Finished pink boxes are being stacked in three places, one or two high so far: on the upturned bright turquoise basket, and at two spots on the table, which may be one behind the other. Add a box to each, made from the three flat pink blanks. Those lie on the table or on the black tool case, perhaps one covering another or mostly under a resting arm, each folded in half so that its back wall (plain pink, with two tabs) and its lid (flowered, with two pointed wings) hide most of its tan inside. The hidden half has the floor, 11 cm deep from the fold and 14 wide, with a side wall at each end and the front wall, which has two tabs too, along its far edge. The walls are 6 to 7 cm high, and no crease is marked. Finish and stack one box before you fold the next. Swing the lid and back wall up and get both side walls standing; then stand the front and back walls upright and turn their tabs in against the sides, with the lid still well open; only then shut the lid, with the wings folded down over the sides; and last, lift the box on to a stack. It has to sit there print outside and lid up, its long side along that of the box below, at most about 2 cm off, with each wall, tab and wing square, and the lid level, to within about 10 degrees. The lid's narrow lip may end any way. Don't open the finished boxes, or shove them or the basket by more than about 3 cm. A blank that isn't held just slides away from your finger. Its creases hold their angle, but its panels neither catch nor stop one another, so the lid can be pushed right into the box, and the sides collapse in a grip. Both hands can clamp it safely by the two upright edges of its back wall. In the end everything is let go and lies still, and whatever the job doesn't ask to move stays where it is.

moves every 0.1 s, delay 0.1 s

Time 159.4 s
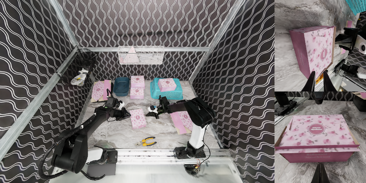C552 R519690332408536482481501598000 L487675324570569515568428513011

R499497494 L508514504496498502500
R499497494 L507512505498498502500
R499498495 L504512503498498502500
R498497497 L502513501499498501500
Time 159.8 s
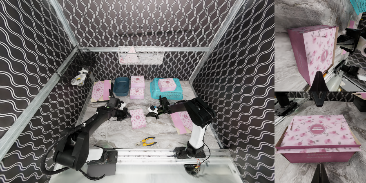C552 R519690332408535482481501598000 L489677325570570514569429515000

R498497499 L501516498498498501500
R499498499 L500517496497498502500
L500516496497499502500
L500513497497499502500
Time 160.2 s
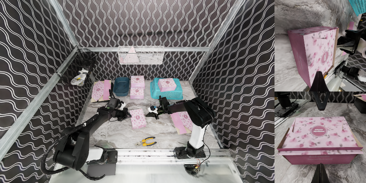C552 R518689331408534481480501598000 L489678325570570515568429515000

L500512497497499502500
L500513496497499502500
L500513496497499502500
L500511497497499502500
